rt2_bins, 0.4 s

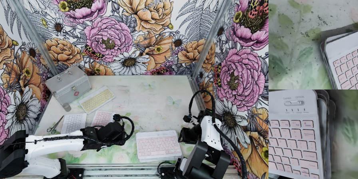R 146 -333 96, 0 33 -94, -4 -94 -33, 40. L 170 -8 110, 40 -48 -78, -28 -88 39, 41. Camera -147 -66 877, 65 0 -76, -1 -100 0

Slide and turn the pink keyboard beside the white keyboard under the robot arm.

0 129 127 129 127 127 128 147 130 163 124 137 163 84 145
